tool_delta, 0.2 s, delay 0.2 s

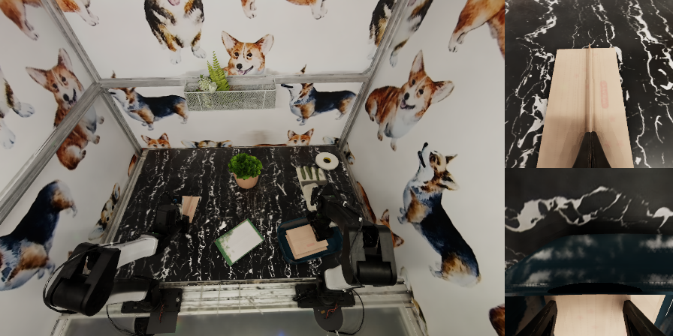R 261 857 363, 2 100 3, 26 3 -97, 64. L -309 856 429, 5 70 72, 100 1 -8, 2. Camera 884, -1 77 64, 100 1 0

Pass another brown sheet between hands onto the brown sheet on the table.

R500508514497500497501 L506498500501502499498
